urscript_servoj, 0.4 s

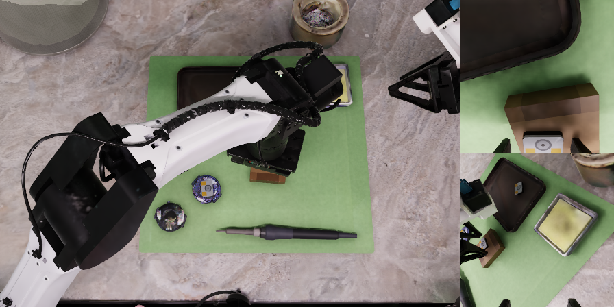R joints -10 105 72 -54 -51 -43, 351 -238 124, 18 76 -62, 62 -58 -53, 39. L joints -51 131 104 -64 0 -37, 266 -38 30, -1 2 -100, -27 -96 -2, 45. Camera 0 5 859, 32 1 -95, 0 -100 -1
servoj([-0.1820, 1.8300, 1.2490, -0.9499, -0.8955, -0.7577]) # right
rq_move(149) # right
servoj([-0.8916, 2.2833, 1.8083, -1.1195, 0.0010, -0.6401]) # left
rq_move(134) # left

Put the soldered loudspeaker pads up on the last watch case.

servoj([-0.1871, 1.8344, 1.2534, -0.9653, -0.8990, -0.7569]) # right
rq_move(146) # right
rq_move(136) # left
